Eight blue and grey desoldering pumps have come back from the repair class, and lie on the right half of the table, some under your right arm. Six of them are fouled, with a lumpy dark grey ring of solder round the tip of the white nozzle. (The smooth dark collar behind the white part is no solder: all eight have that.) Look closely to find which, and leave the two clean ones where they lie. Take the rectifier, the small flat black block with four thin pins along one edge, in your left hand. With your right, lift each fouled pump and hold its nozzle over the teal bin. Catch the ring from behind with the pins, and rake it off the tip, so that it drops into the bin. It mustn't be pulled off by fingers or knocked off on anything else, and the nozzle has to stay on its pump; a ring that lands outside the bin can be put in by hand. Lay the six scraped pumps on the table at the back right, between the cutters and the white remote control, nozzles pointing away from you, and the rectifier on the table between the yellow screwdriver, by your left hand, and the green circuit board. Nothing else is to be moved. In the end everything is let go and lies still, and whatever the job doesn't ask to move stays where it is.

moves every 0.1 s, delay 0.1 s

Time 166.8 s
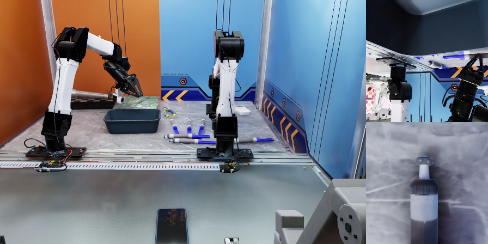C519 R539613573504593538600497496018 L452576564571563469539502592024

R499452503504493501490
R500445505505493501490
R500445502504492501490
R498449498502491501490
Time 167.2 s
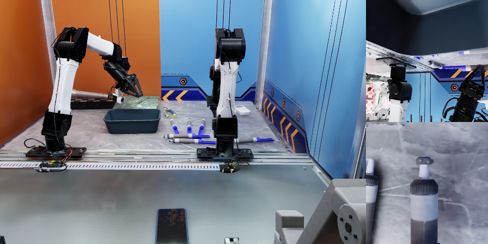C519 R539604574502591541600497502018 L452576564571563469539502592024

R496451495501490501490
R484458492502487502490
R474465489503484502490
R463478486504482503490
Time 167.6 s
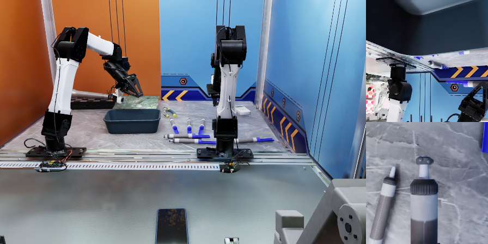C519 R538589575498590543599497512018 L452576564571563469539502592024

R456486487505481503490
R454492488506481503490
R455498487505482503490
R455498489506483504490
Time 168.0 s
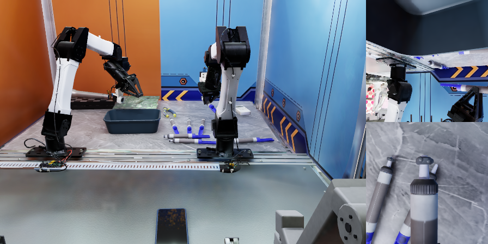C519 R527586571489589545596497529018 L452576564571563469539502592024

R455495492508483505490
R455494493509483505490
R455493494509483506490
R454493494508483506490
